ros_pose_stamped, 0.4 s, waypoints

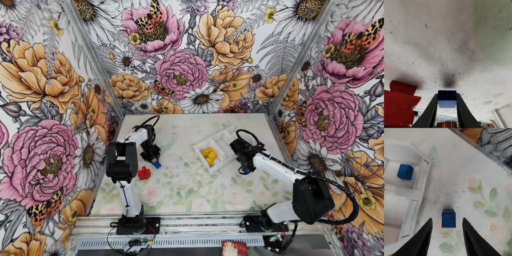R 283 -272 97, 38 -42 -82, -74 -67 0, 52. L 325 267 39, -17 -15 -97, 65 -76 1, 31. Camera -136 54 887, 65 -1 -76, -2 -100 0
right_pose: {position: {x: 0.2835, y: -0.2715, z: 0.0973}, orientation: {x: 0.873, y: -0.388, z: 0.270, w: 0.122}}
right_gripper: {position: 0.0520}
left_pose: {position: {x: 0.3246, y: 0.2667, z: 0.0393}, orientation: {x: 0.931, y: 0.346, z: -0.107, w: 0.043}}
left_gripper: {position: 0.0308}

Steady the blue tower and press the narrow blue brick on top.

right_pose: {position: {x: 0.2650, y: -0.1712, z: 0.1273}, orientation: {x: 0.923, y: -0.054, z: 0.373, w: 0.073}}
left_pose: {position: {x: 0.3226, y: 0.1367, z: 0.0893}, orientation: {x: 0.907, y: 0.292, z: -0.089, w: 0.290}}
left_gripper: {position: 0.0208}
